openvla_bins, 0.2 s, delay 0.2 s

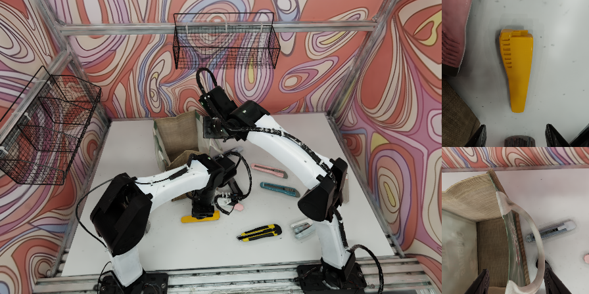R -23 -60 763, -26 -1 97, 97 -1 26, 52. L -73 215 785, -20 62 76, 10 79 -61, 56. Camera 827, 0 -62 -78

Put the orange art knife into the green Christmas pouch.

128 128 128 128 128 128 144 128 128 127 128 127 128 155
